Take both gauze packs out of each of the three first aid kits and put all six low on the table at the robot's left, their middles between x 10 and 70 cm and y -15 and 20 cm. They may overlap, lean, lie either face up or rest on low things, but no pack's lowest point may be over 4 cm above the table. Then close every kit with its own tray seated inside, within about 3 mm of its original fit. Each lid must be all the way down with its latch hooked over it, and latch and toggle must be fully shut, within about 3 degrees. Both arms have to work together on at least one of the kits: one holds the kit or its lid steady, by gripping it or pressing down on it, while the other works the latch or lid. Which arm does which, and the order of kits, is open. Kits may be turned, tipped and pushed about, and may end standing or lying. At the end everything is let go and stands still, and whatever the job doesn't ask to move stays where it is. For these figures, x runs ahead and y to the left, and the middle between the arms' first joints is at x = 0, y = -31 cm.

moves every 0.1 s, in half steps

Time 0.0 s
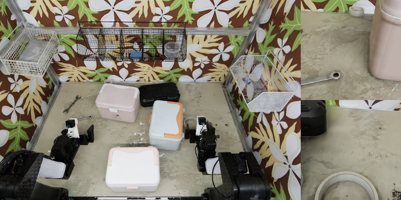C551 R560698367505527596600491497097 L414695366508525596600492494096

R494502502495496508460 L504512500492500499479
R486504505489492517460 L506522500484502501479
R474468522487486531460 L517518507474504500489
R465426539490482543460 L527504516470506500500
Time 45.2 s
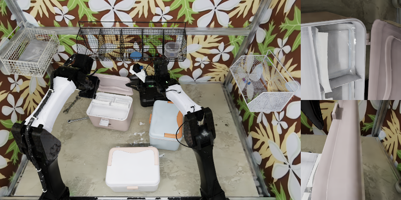C551 R470659405404520520518486597039 L432664393506589545517454587045

R510500505 L509536461476502496500
R508502505 L509536461476502496500
R506502502 L509532463478502498500
L505528468482502501500
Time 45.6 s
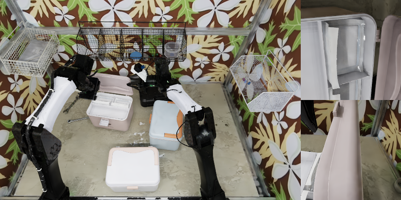C551 R472659406404520520518487597039 L432666390508591540516459590045

L502524476486502501500
L499516486492500501500
L500506494
hold
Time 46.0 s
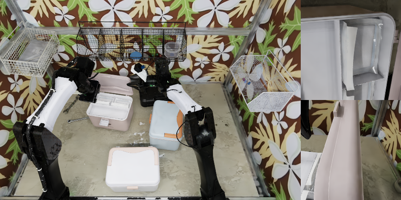C551 R472659406404520520518487598039 L432668388507593535516464592045

hold
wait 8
L503506512504500500500
L504514522508500499500
L508538531506500498500
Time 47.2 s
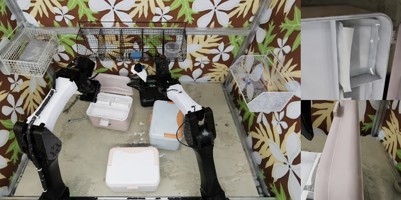C551 R472659406404520520518487598039 L433670389507593537516463591045

L509558537
L509564537
L509566535
L508554525
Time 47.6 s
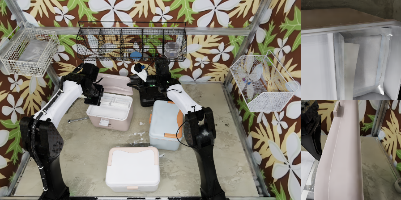C551 R472659406404520520518487598039 L434681393507593535516464592045

L506542521506498498500
L505536514
L503538510
L500532506502500500500
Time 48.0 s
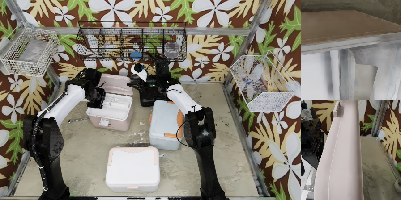C551 R472659406404520520518487598039 L434689393507593535516464592045

L500522502
L500504500
L497500492500500500500
L495488484
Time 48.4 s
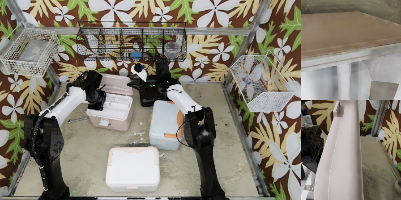C551 R472659406404520520518487598039 L434691393507593535516464592045

L494482477
L493478467
L491474463
L493470463
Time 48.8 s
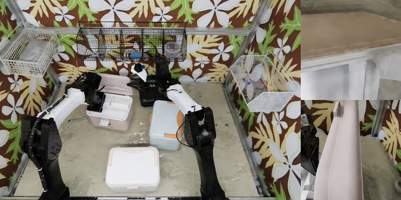C551 R472659406404520520518487598039 L433691391507593535516464592045

L493466465
L494468471
L494472475
L497474488
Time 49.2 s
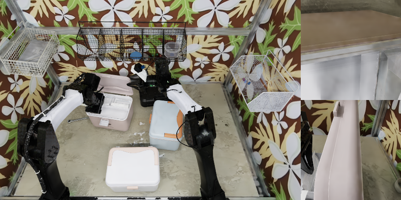C551 R472659406404520520518487598039 L433690388507594535516465592045

L498476496
L501472510
L504468522
L506470529502500500495
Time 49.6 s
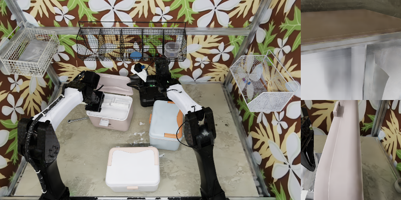C551 R472659406404520520518487598039 L433687390507593536516463592044

L504484524502500500495
L501494510498500502492
L498496500498500502492
L498490502500500502494
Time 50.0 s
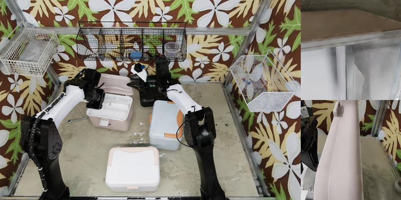C551 R472659406404520520518487598039 L434687392507593535516464592034

L500490502
L500488502502500500492
L500488502502500500495
L500490502500500500492
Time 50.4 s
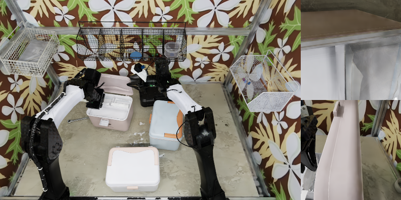C551 R472659406404520520518487598039 L434686392507593536516464592025

L500494502500500500492
L500496500500500500492
L498504498498500500492
L498504498498500500492
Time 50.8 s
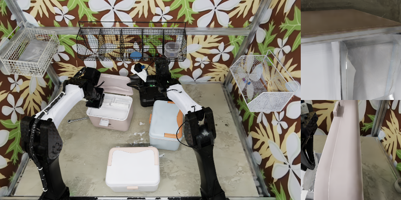C551 R472659406404520520518487598039 L434685392507593536516463592013

L498504498500500500494
L500504500500500500495
L500504500500500500495
L500504500500500500495
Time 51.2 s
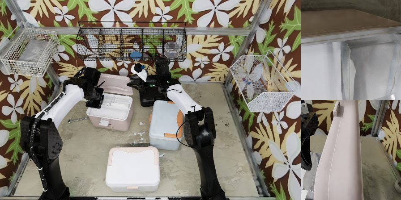C551 R472659406404520520518487598039 L434685392507593536516463592001

hold
hold
hold
hold
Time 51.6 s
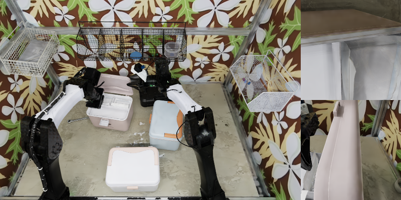C551 R472659406404520520518487598039 L434685392507593536516463592001

L500502498500500500506
hold
hold
hold
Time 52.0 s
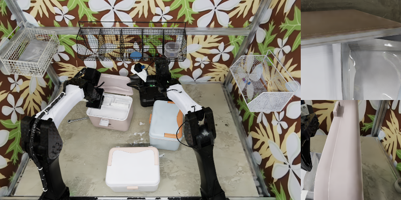C551 R472659406404520520518487598039 L434686392507593536516463592001

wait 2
L498494494498500500500
L497488488494500502500
L495472482494500502500
L496452480494500502500
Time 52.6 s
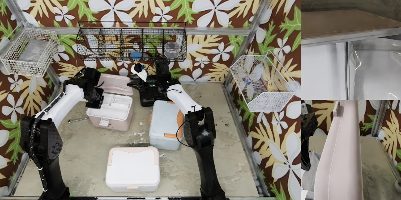C551 R472659406404520520518487598039 L433685391506594534516465592001

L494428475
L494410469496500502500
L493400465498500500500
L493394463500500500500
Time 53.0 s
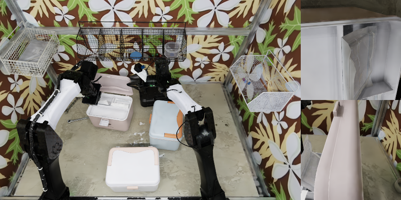C551 R472659406404520520518487598039 L433673388506594533516466593001

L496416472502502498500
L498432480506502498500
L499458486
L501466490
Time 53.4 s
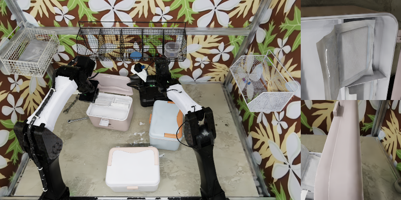C551 R472659406404520520518487598039 L432667386506594533516467593000

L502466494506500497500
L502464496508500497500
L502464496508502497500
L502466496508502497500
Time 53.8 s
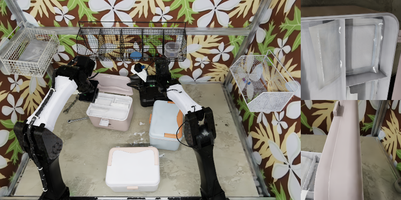C551 R472659406404520520518487598039 L432667386506594533516466593000

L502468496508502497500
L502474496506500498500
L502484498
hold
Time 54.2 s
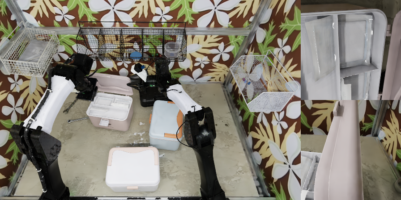C551 R472659406404520520518487598039 L432662386507593537516463591000

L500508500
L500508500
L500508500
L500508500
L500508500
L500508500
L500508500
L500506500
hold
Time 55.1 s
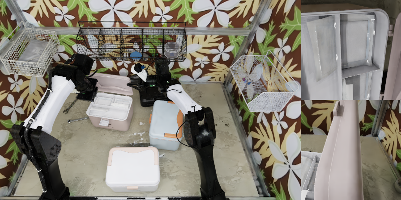C551 R472659406404520520518487598039 L432663385507593536516463592000

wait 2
L501506512506500498540
L504512522510500497540
L504528522516502495535
L502532522523502494513
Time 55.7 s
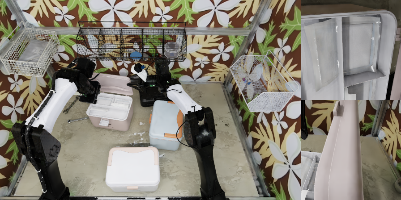C551 R472659406404520520518487598039 L433670386507593536516464592049

L501538516523502494506
L500536520525502494500
L500536522520502496500
L500538520516500497500
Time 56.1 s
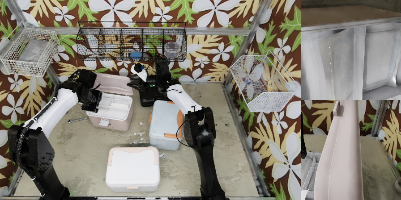C551 R472659406404520520518487598039 L433681384508592539516461591052

L500528522512500497500
L500522520510500499500
L498512520510500499500
L499512518508500499500
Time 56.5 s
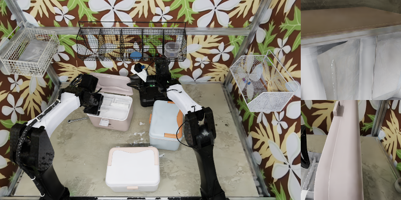C551 R472659406404520520518487598039 L433686386508591540516459590052

L497508514
L497504512504500500500
L497500510
L495500508
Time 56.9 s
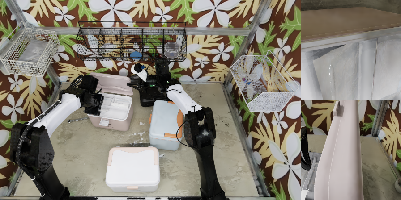C551 R472659406404520520518487598039 L433687386509590542516457589052

L495500508
L495500508
L495500508
L495500508
L498502506
L498502506
L498502504
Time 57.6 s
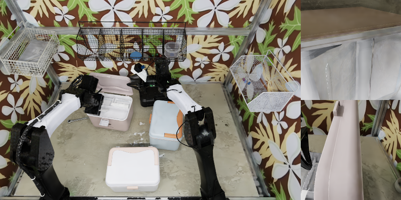C551 R472659406404520520518487598039 L433687387509590542516457589052

L498502504
hold
hold
hold
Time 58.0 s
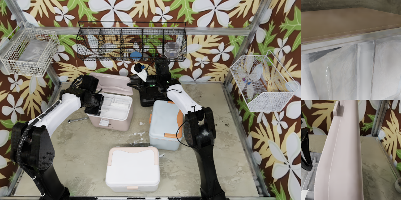C551 R472659406404520520518487598039 L433688387509590542516457589052

L498496502
L500496502
hold
hold
hold
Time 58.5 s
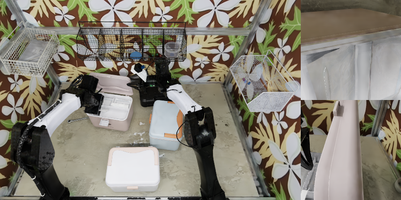C551 R472659406404520520518487598039 L433687387509590542516457589052

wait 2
L500500502
L502502504
L502504506500500500495
L502506506498500500495
L502504506498500500492
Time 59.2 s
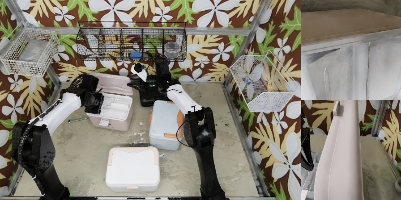C551 R472659406404520520518487598039 L433687388509590542516457589046

L502500504498500500492
L500496500498500500492
L500498498498500500492
L498500496498500500492
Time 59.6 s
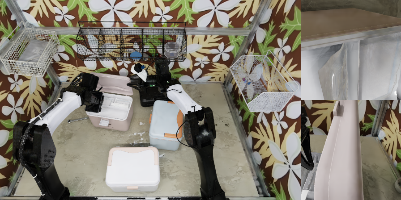C551 R472659406404520520518487598039 L433686389509590543516456588034

L498502496498500500492
L498502496498500500492
L498504496496500500495
L498504496496500500492
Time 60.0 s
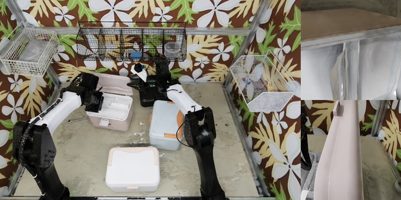C551 R472659406404520520518487598039 L433686389509590543516456588024

L498504496498500500492
L498504494498500500492
L500504496498500500492
L500504496498500500493
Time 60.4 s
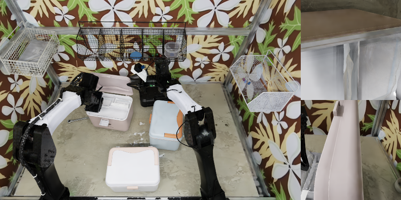C551 R472659406404520520518487598039 L433686389509590543516456589011

L500504496498500500495
L500504496498500500495
L500502496498500500495
L500502498
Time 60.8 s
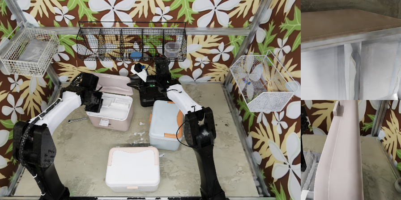C551 R472659406404520520518487598039 L433686389508590542516457589001

hold
hold
hold
hold
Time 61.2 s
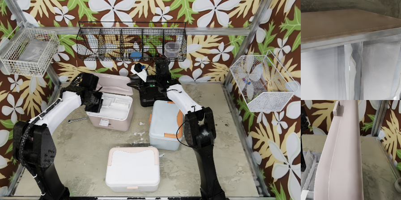C551 R472659406404520520518487598039 L433686389508590542516457589001

hold
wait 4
L500498498
L500496496
L500490496498500500500
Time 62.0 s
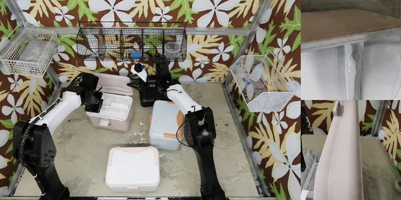C551 R472659406404520520518487598038 L433686389508590542516457589001

L500484494
L500476496
L500472498
L500470498
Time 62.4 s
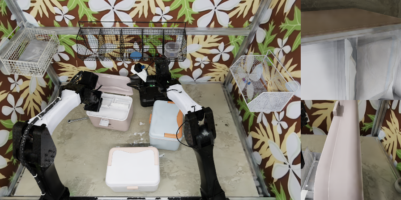C551 R472659406404520520518487598038 L433684388508591541516458589001

L502470498
L502472498
L502472500
L502476502
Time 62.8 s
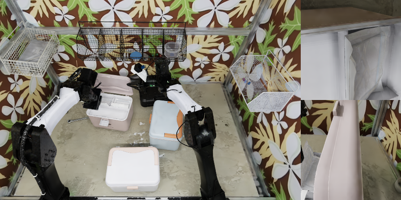C551 R472659406404520520518487598038 L433680388508591541516458589001

L502480502502502498500
L502486502
L502490502
L502490504
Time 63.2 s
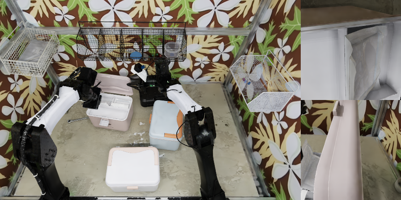C551 R472659406404520520518487598038 L433679388508591540516459590001

L502488504
L502488506
L502490506
L502490506
L502492504
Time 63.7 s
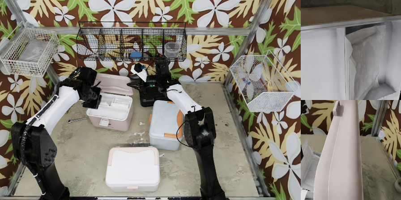C551 R472659406404520520518487598038 L433679388509591540516459590001

L502492504
L502492504
L500494502
L500494502
hold
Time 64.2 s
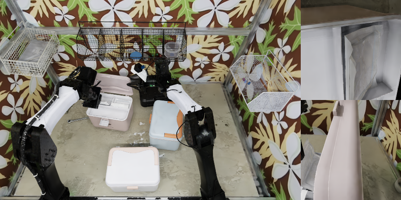C551 R472659406404520520518487598038 L433678389509591541517458589001

hold
hold
L497490490498498502500
L496482480494498502500
L494456473494496502500
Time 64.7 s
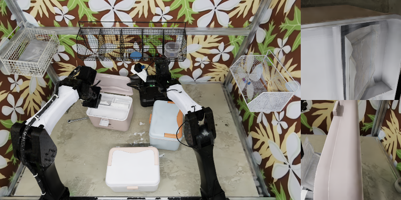C551 R472659406404520520518487598038 L433677389509591541517458589001

L492432469494494500500
L484420475501480490500
L474422478506464480500
L437440481509442465500
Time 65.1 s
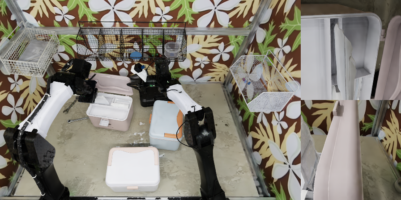C551 R472659406404520520518487598038 L431664388510588546507454588001

L409450487514424453500
L375482480518424457500
L362508475517430465500
L375552458511456489500
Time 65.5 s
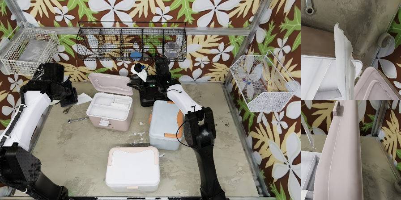C551 R472659406404520520518487598038 L408662382504583555466449579001

L390582451503476508500
L412604447496494520500
L420610451494504526500
L437600465498504524500
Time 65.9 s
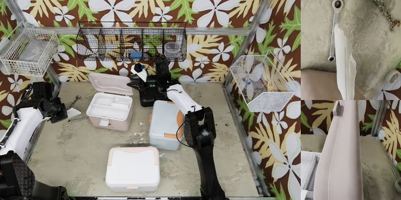C551 R472659406404520520518487598038 L394679371496586551463452579001

L452592474500504522500
L477582484505502514500
L491578487507500511500
L497574484507500507500
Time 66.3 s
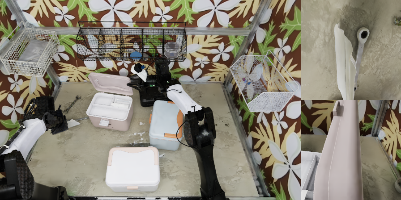C551 R472659406404520520518487598038 L390695366493587549466452581001

L502568480507498507500
L504564474506498504500
L509584459
L514596447486498499500
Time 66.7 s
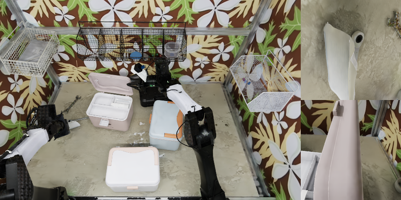C551 R472659406404520520518487598038 L390697367489579561468439573001

L518608431476498498500
L518608425466498495540
L521608419458500493540
L515586433464500493526
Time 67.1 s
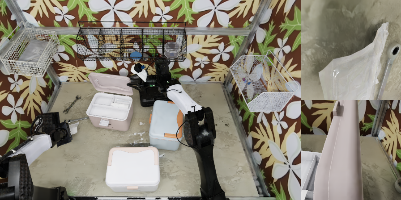C551 R472659406404520520518487598038 L391708360490584553468447578040

L511538469484500497500
L508524481490500497500
L508524481490500497500
L510524481490500497500
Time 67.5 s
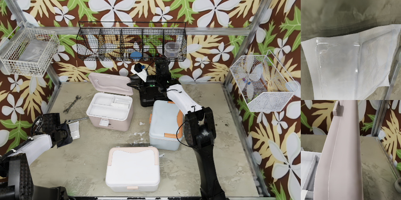C551 R472659406404520520518487598038 L391709359490585552468448579042

L510524481490500497500
L507522483490500497500
L507518487492498497500
L505512492
